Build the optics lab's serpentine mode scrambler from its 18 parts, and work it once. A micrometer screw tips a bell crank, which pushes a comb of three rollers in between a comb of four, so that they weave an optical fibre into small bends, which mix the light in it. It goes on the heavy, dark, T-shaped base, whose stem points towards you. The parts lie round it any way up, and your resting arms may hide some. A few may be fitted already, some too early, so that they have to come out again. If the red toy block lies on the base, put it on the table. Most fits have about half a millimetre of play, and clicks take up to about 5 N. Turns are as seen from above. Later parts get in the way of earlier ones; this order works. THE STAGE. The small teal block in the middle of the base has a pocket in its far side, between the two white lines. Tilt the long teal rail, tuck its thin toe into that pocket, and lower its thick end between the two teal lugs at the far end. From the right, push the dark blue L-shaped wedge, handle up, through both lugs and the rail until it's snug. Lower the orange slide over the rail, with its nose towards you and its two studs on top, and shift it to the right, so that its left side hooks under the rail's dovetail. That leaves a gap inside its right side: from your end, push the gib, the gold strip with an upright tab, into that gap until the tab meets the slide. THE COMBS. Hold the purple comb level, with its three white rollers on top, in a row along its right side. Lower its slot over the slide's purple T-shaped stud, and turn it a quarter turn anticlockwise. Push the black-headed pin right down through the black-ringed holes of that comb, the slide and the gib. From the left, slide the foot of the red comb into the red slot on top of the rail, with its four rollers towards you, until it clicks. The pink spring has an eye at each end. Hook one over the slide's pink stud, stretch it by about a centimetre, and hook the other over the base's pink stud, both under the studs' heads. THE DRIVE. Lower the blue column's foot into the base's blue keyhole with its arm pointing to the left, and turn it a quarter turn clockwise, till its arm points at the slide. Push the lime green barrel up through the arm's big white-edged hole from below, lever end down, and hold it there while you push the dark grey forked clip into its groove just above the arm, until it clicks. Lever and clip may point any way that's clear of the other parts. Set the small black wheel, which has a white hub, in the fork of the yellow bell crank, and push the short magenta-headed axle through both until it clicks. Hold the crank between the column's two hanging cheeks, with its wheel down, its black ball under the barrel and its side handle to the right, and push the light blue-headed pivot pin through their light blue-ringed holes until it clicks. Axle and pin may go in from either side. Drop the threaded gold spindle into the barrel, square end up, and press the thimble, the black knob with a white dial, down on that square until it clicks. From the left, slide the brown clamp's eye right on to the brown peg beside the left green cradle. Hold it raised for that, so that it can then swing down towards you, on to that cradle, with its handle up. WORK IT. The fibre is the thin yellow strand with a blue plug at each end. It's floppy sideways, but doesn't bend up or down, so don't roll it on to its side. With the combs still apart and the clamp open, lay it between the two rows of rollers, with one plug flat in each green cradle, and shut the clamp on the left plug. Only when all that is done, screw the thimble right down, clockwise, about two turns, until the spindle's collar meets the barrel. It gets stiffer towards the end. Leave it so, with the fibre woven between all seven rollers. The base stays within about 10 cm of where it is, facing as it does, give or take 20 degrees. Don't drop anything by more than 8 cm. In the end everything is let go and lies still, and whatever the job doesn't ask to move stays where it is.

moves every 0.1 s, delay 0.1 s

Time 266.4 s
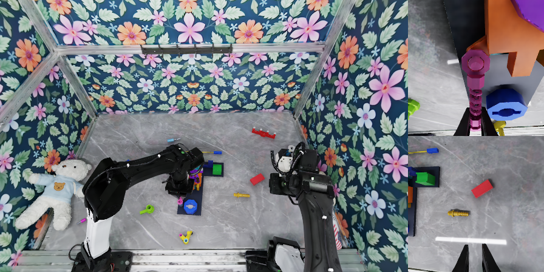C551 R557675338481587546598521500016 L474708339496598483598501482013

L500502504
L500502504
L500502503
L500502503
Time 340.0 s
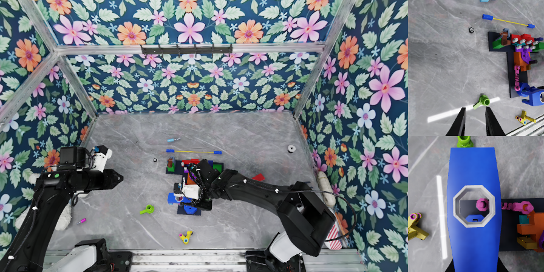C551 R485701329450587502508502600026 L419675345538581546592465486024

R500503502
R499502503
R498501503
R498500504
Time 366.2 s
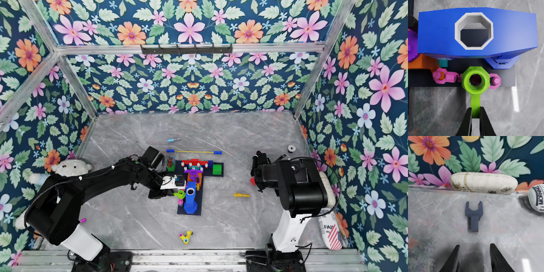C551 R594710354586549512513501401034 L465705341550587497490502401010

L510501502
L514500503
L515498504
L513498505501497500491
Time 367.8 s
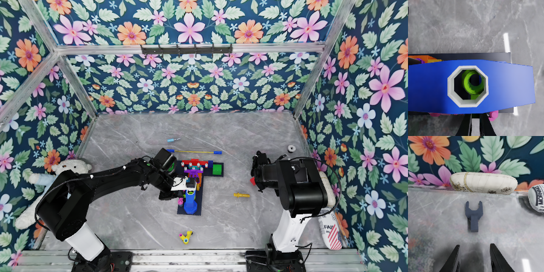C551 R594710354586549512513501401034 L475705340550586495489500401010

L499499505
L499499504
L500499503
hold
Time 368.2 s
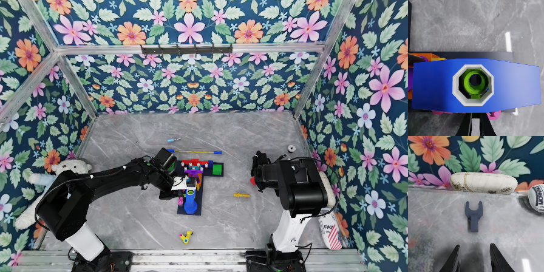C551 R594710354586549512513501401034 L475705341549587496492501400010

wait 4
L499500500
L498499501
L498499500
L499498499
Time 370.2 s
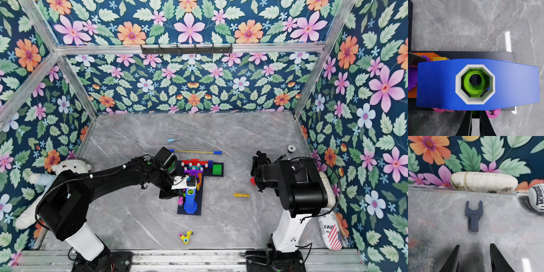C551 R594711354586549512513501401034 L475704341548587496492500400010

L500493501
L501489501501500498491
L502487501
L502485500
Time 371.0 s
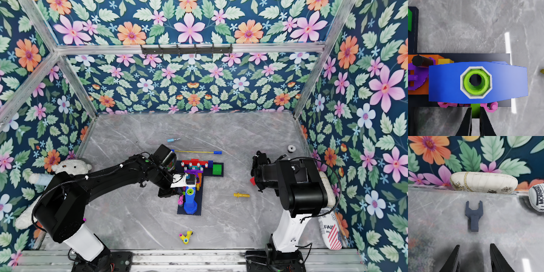C551 R594711354586549512513501401034 L475700341549587496492500400010

L501495500
L501496500
L501496500
L501496500
L501496500
L501496500
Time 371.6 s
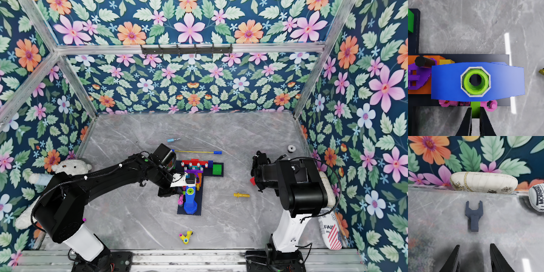C551 R594711354586549512513501401034 L475700341549587496492500400010

L501497500
L501498500
hold
hold
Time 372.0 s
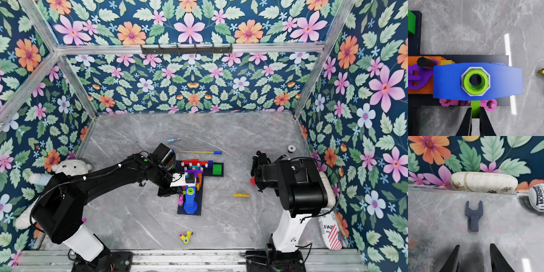C551 R594711354586549512513501401034 L475699341550587496492500400010

hold
R506504501
R512507502501501501500
R513508502
R511509504
R508510505
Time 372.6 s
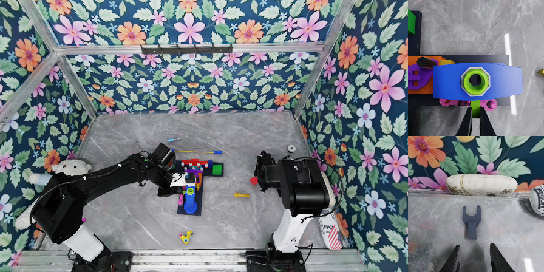C551 R598711354586549511510504401034 L475699341550587496492500400010

R507511504
R507512503497498500500
R507512502497498500500
R507512502497498501500
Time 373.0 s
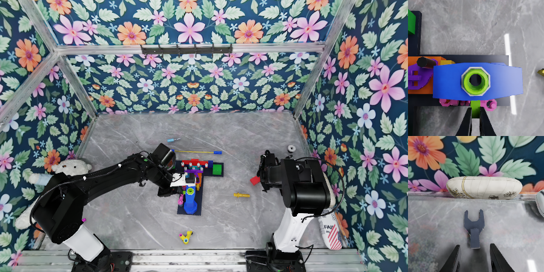C551 R601712355586549512511505401034 L475699341550586496492500400010

R506511501497499501500
R503510501497499501500
R500509501497498500500
R499509501497498500500
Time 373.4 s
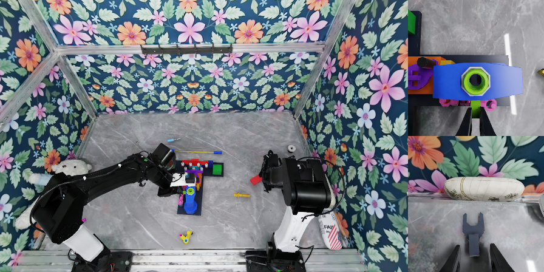C551 R602713355586550512511504401034 L475699341550586496492500400010

R499509500497499500500
R499507499497499500500
R499503500
hold
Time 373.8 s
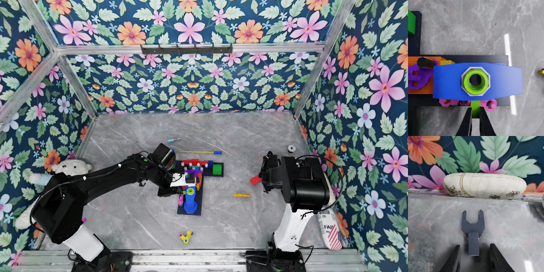C551 R602715355586550511512502401034 L475699341550586496492500400010

hold
R500500500500500500472
R500500500500500500472
R500500500500500500487
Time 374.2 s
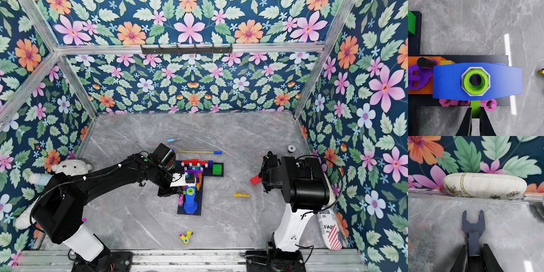C551 R602715355586550511512502401011 L475699341550586496492500400010

hold
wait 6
R498489500
R497478500500499500490
R486469498501493500490
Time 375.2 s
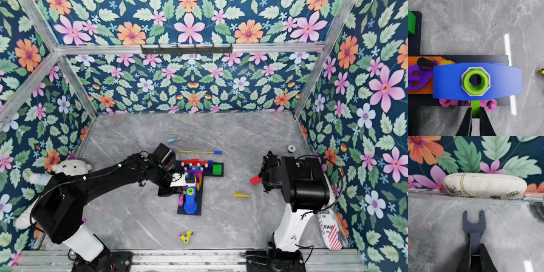C551 R602715354586550510512500401011 L475699341550586496492500400010

R475462497503488500490
R472467495502486500490
R468476490499484500490
R466481487498483500490
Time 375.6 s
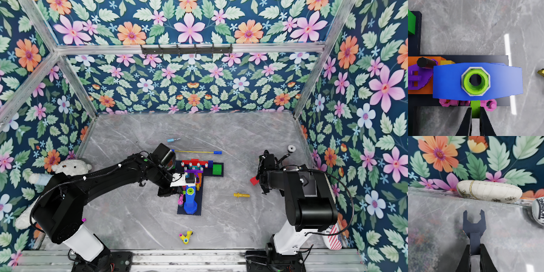C551 R594705354584549523525504403011 L475699341550586496492500400010

R469484488498484500490
R467483488499483500490
R466483488499482499490
R470486488499484499490
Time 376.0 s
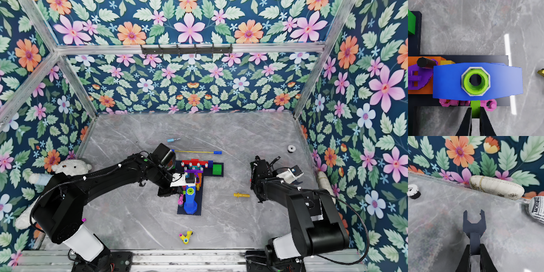C551 R583700350577550539543504410011 L475699341550586496492500400010

R469486487499484499490
R468487485499483499490
R472489486499485499490
R472488484499485499490
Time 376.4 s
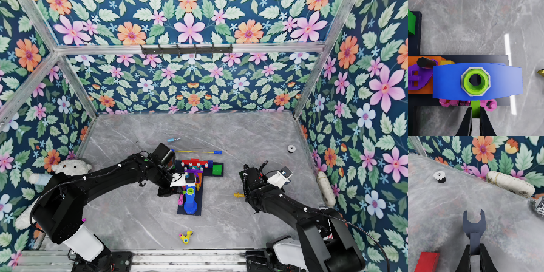C551 R571696348567550555562503421011 L475699341550586496492500400010

R471488483499485499490
R474490485500487499490
R474489484501487499490
R472488483502486499490
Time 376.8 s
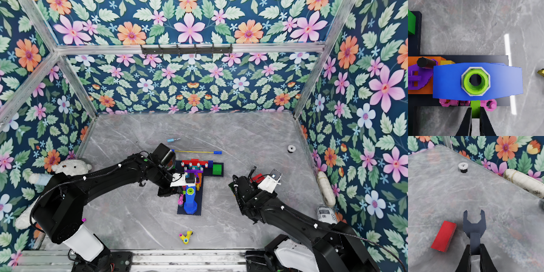C551 R560694344557551565575501433011 L475699341550586496492500400010

R476487486503488499490
R476484487504488500490
R473482488504487500490
R475481491505488500490
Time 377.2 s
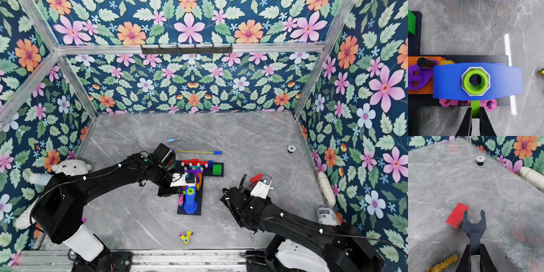C551 R550694339543552573586499450011 L475699341550586496492500400010

R472480491506487501490
R471480490506486501490
R474481491506488502490
R471481492506488503490
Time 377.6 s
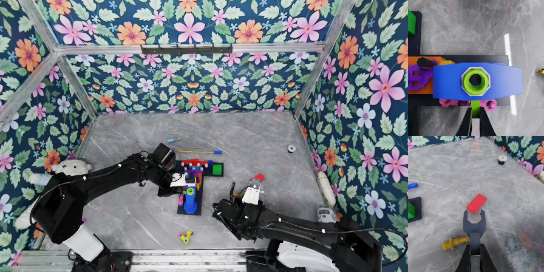C551 R539691335528552580595499467011 L475699341550586496492500400010

R469482491505486502490
R472484493505488502490
R470485492505487502490
R466486491504485502490
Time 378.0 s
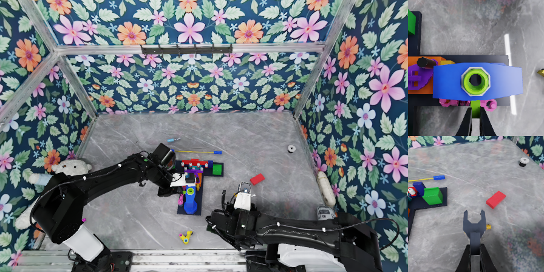C551 R530690331516552584598500482011 L475699341550586496492500400010

R469486492504486502490
R465485492504485503490
R461486491504483503490
R464487492504485503490
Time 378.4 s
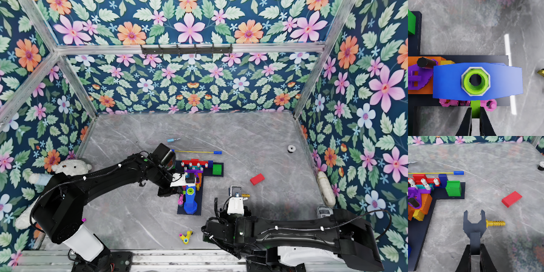C551 R520689327501551586600499499011 L475699341550586496492500400010

R460488491503483504490
R457489490503482504490
R461490490502484504490
R459494488501482503490
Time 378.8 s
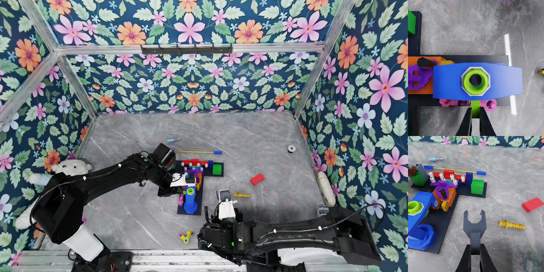C551 R510688324486550586599499517011 L475699341550586496492500400010

R459496488501482503490
R461496488501482503490
R466501492501485503490
R470503496500487503490
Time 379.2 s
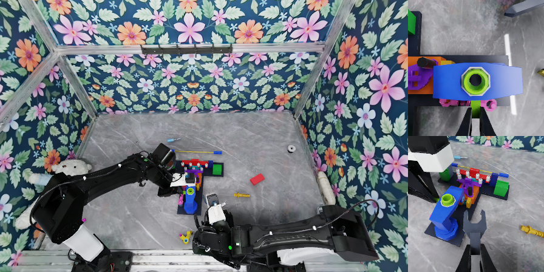C551 R500689321473549583595499532011 L475699341550586496492500400010

R473504498500489503490
R476501500500491504490
R482498501500494505490
R487497503500497505490
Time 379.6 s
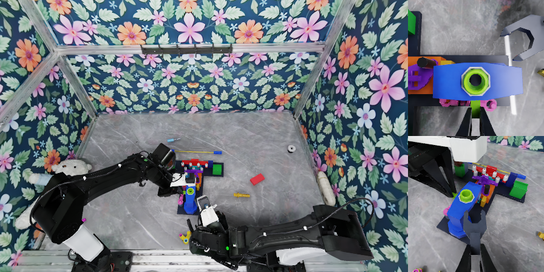C551 R494692320465550579591498541011 L475699341550586496492500400010

R490498505500498505490
R492500507500499504490
R492501508500499504490
R492501507500499504490
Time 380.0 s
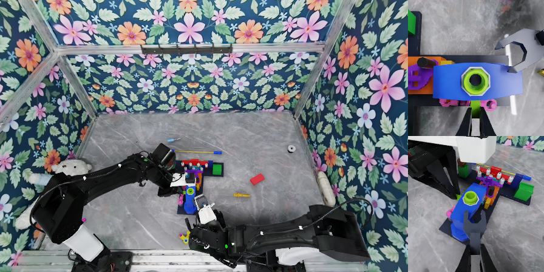C551 R492693322464550579591498542011 L475699341550586496492500400010

R492499505500499504490
R493497503500499505490
R494495502500500505490
R496495502500500504490
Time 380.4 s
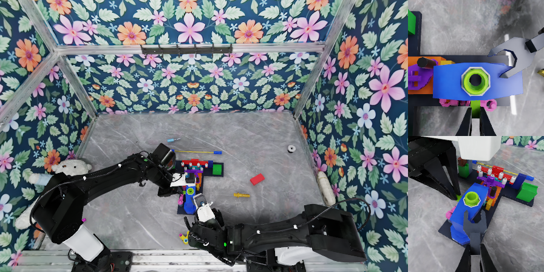C551 R491694323463549579590499543011 L475699341550586496492500400010

R497495502500500504490
R497495502500500504490
R497496501500500503490
R498496500
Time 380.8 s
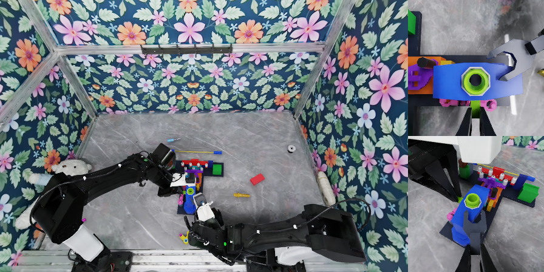C551 R491693323462549579590500543011 L475699341550586496492500400010

R499497500
R499498500
R499498500
R500498500
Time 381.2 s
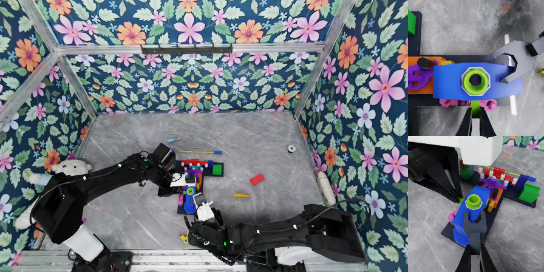C551 R490693323462549579590501543011 L475699341550586496492500400010

hold
hold
hold
hold
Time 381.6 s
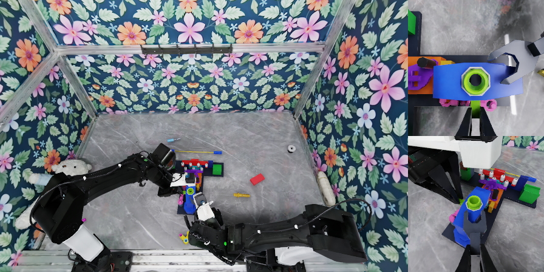C551 R490693323462548579590502543011 L475699341550586496492500400010

hold
R500501501
R499502502
R499503503
R498504503
R498505503
R498507503499499498490
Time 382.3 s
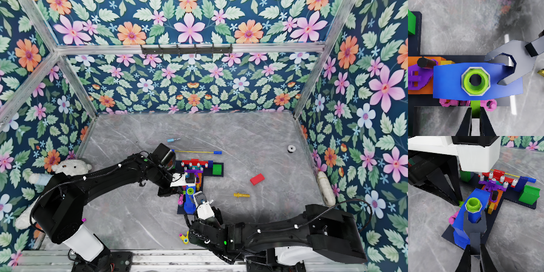C551 R490692324461548579590503543011 L475699341550586496492500400010

R499508503
R499508503
R498507502
R498506502
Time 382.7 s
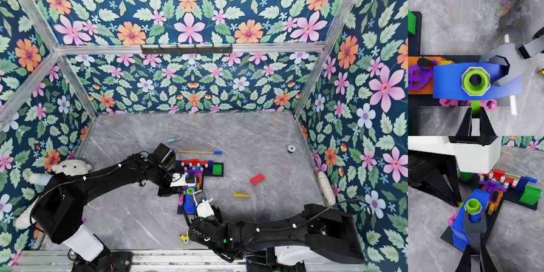C551 R490693325462548579590502543011 L475699341550586496492500400010

R498505501
R499505501
R499505501
R499505502
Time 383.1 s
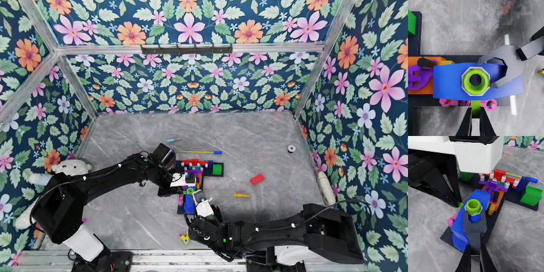C551 R489693326461549578590502543011 L475699341550586496492500400010

R499505502
R499504502
R498503502
R498503501
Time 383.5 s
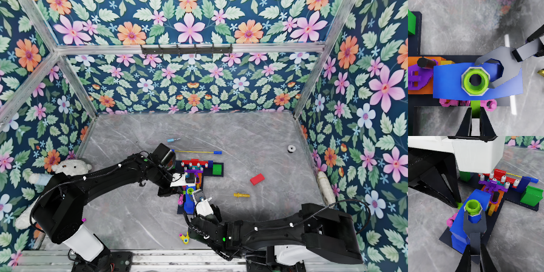C551 R489694326462549578590502543011 L475699341550586496492500400010

R498502501
R498502502
R498501502
R498501501
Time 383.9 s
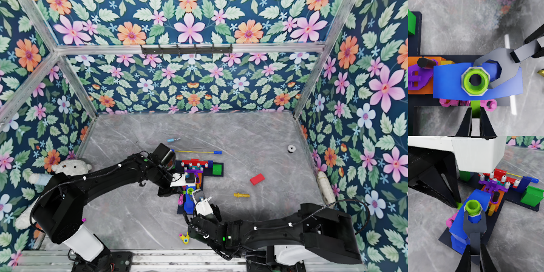C551 R489694327462549578590501543011 L475699341550586496492500400010

hold
hold
R497499503500499501490
R495497507
R494496509501500502490
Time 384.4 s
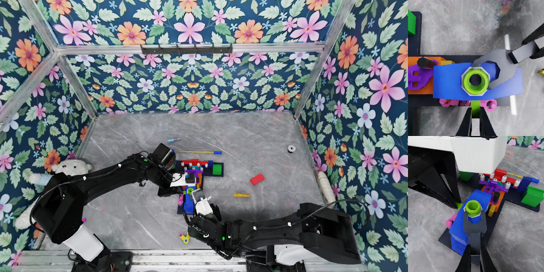C551 R489694328461549578590502544011 L475699341550586496492500400010

R494495510
R494493511502502502490
R494492512502502503490
R494491511502502503490
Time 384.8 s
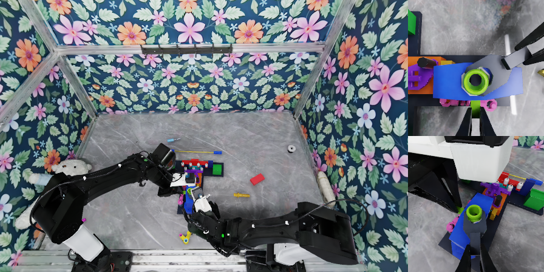C551 R488694330460549578590502544011 L475699341550586496492500400010

R495491508502502503490
R497491506502502502490
R497494504501502501490
R498496502501501500490
